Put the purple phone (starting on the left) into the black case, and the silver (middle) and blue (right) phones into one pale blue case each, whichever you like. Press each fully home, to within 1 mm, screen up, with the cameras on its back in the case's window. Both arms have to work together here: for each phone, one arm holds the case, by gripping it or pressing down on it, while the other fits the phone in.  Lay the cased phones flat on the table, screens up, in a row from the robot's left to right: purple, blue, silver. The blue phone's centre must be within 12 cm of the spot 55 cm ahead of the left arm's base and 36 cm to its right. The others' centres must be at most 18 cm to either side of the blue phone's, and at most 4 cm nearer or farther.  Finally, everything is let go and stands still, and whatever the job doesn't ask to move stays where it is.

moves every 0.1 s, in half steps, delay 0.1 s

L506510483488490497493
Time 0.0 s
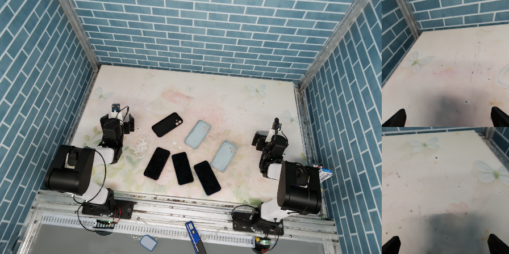C561 R594734370521548585597500476095 L420725389484536592598517511094

L514522464477482495493
L540520431461472492500
L556512409451464492500
L575502397447462490500
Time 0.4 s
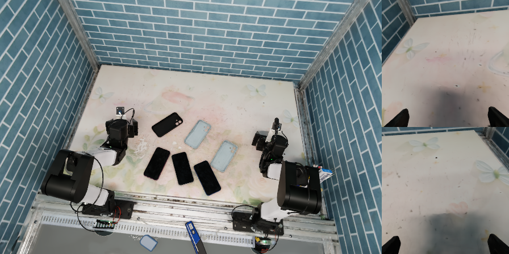C561 R594734370521548585597500476095 L427728383483548586598515511088

L576508387441460491500
L580526376432460490500
L584536372428462490500
L593542367422466487500
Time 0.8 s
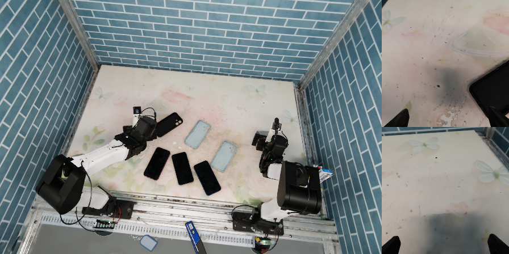C561 R594734370521548585597500476095 L450724371484569571599507516088

L601540360418468483500
L603532361422468483500
L603526365424468485500
L600524370426468488500
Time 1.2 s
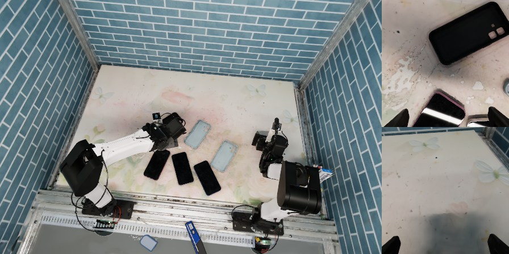C561 R594734370521548585597500476095 L473728355490590542597501522088

L600524374428470490500
L603522376429472492500
L605524375429474492500
L601522380431476494500
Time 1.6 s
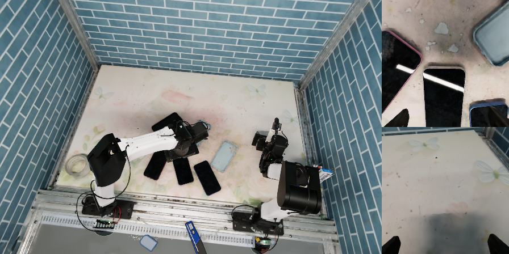C561 R594734370521548585597500476095 L495731340498599512595498532088

L599522384433476496500
L580520408445482496500
L565518434460488499500
L536514464476492501500
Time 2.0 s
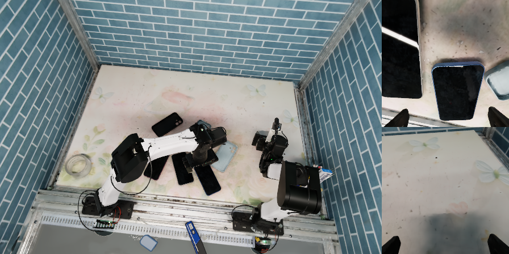C561 R594734370521548585597500476095 L515735327508599486592498539088

L522510483486496502500
L503508488491498505500
L495506489493498507500
L488506487493498509500
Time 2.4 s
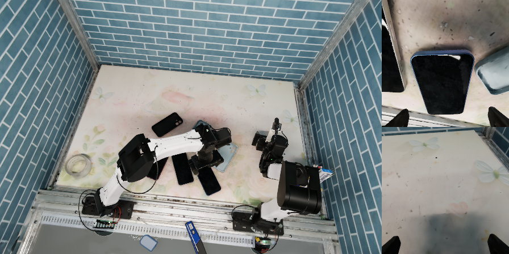C561 R594734370521548585597500476095 L520736326511598481591497540088

L487506489493498511500
L487506489495498511500
L486506487495500511500
L485506488495500509500
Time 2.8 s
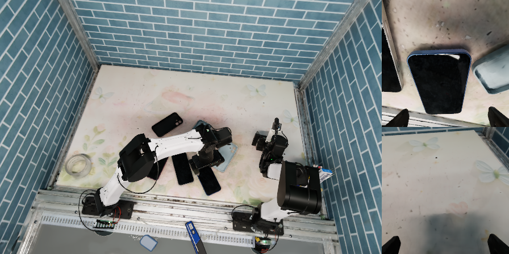C561 R594734370521548585597500476095 L521736326511597481591497541088

L487504489495500509500
L491502493496500504500
L494502497
L496500498
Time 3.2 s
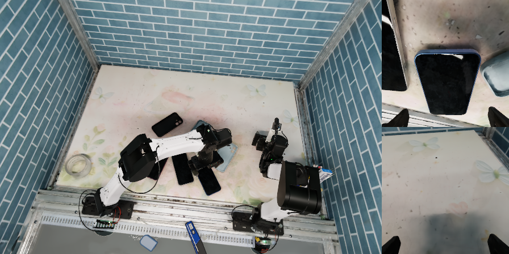C561 R594734370521548585597500476095 L519737325508597479591501541088

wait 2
L500514498
L502528496
L502538496
L504542498
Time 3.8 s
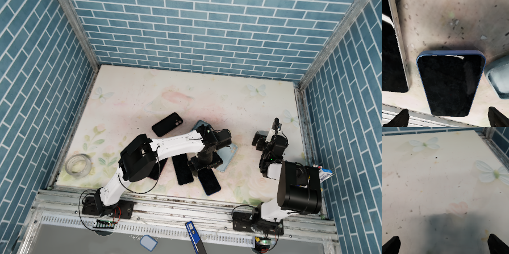C561 R594734370521548585597500476095 L519738324507597478591502541088

L506538501
L506534503
L508530503
L506530503
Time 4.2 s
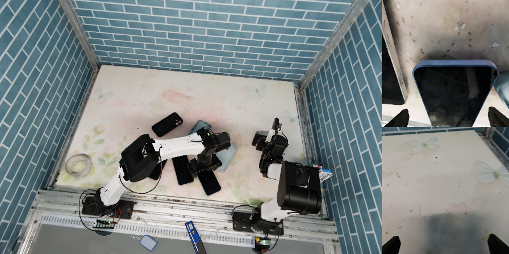C561 R594734370521548585597500476095 L519743324507597478591502541088

L506524503
L504518502
L504512502
L502510502
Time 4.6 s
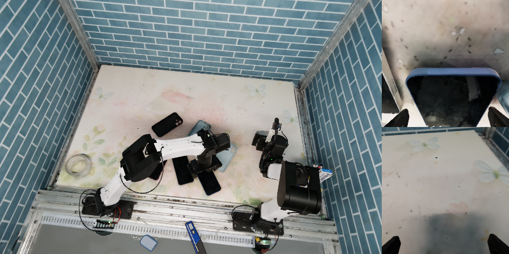C561 R594734370521548585597500476095 L519745324508597478591502541088

L502510500
L502510500
L500508500
L502506500
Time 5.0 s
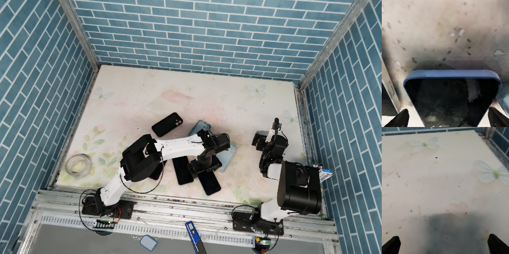C561 R594734370521548585597500476095 L519746324508597478591501541088

hold
hold
hold
hold
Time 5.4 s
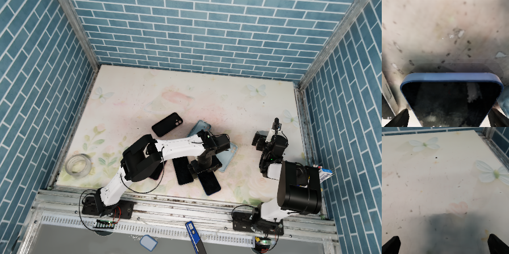C561 R594734370521548585597500476095 L519746324508597478591501541088

hold
L498498500500498502474
L498498500500498502474
L498498500500500500486
L498498500500500500491
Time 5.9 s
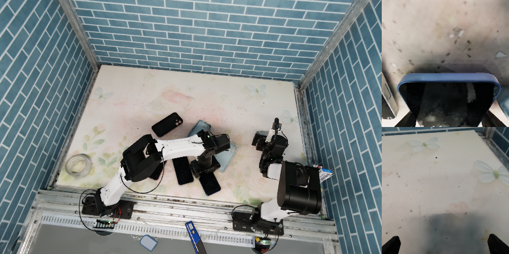C561 R594734370521548585597500476095 L519746324508597478591501541071

L498498500500500500491
L498498500500500502491
L489476495499500506490
L479452490495500511490
L477420491495500509490
L481394494
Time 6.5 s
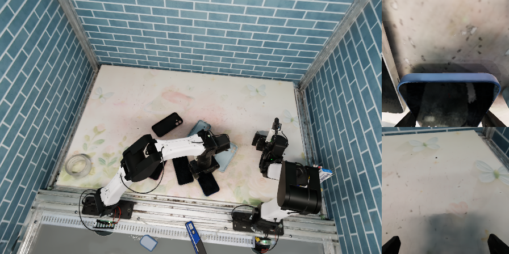C561 R594734370521548585597500476095 L518744323505597477591505541071

L453402507500494500490
L420410521502488498490
R489506489494510503500 L389422537505484491490
R478512480487520506500 L375432553508484485490
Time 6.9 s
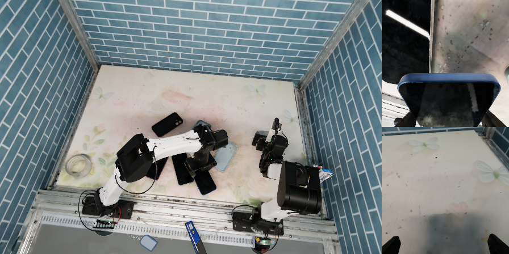C561 R594734369522548585597500475095 L511735323503597476590509544071

R443500474485530506500 L367448553510484483490
R418478473484536504500 L369456547510488483490
R399460475488538501500 L366468543511488487490
R395452478490540499500 L364478544511488489490
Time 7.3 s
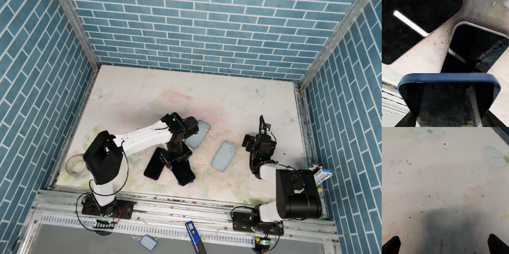C561 R580735367526555579595499469095 L487729330508597477583506555071

R392468474488540497500 L360492544511488491490
R392484468485538496500 L358500544511488491490
R392498468483538496500 L360510546513490492490
R392504468483536496500 L362514546516492496490
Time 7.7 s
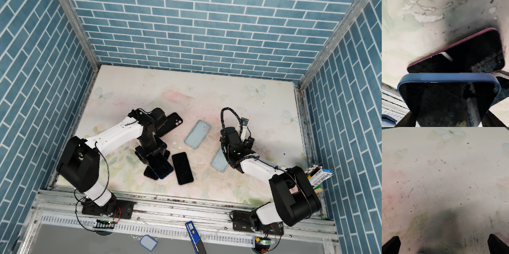C561 R555728367531559575592500462095 L462729336513597479575504566071

R390504468486534498500 L384514537514492496490
R388504469488532497500 L405510529510492499490
R389512466486530498500 L438502519506494497490
R393518466483530496500 L461496512504494498490
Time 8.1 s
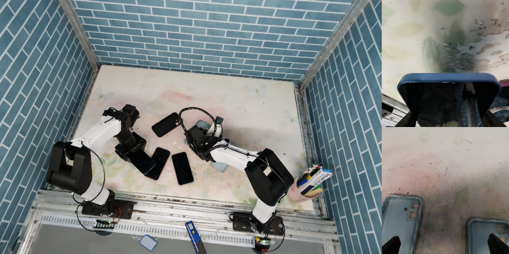C561 R529730366535565568589500454095 L443733341516597482567503574071

R408520472483522496500 L483492506
R421518479484516498500 L490492503
R454510485488510497500 L496492500
R473506491490506497500 L496492500
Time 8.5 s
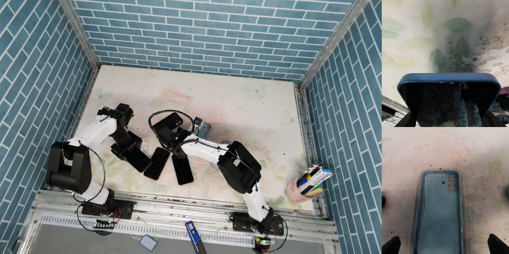C561 R508733366537569562585502447095 L441733342516597482565503576071

R495504489491504495500 L494492501
R505502487491502493500 L496492500
R508502485491502493500 L496494500
R509502487491500491500 L498494500
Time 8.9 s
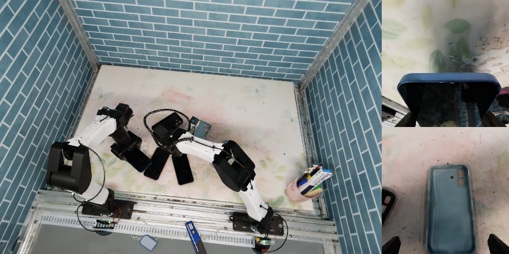C561 R505734366537571561583504445095 L440733342517597483565502576071

R507502487493500493500 L498494500
R507502489493500493500
R507502489495500493500
R505500491495500494500
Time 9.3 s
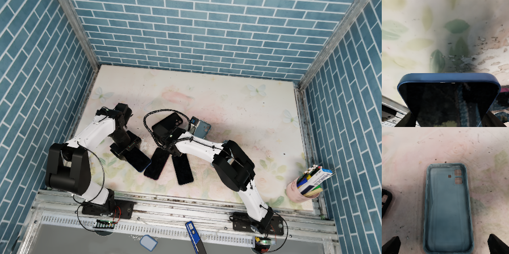C561 R506734365538571559583502445095 L440732342517597484566501575071

R504500496
hold
hold
hold
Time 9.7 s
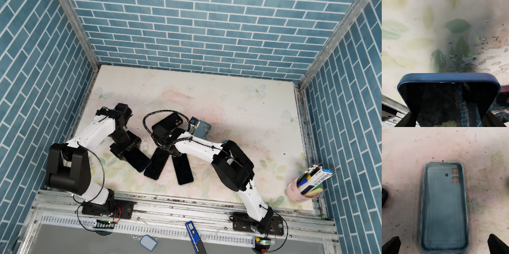C561 R506734365539571558583499445095 L440732342517597483566502575071

hold
R498518502
R498534502
R500548502
R502554500
R504552498
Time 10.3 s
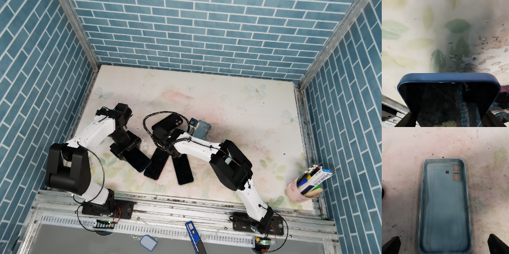C561 R506737365540572557583498445094 L440732342517597483566502575071

R502546500
R502538500
R502532500
R504524498
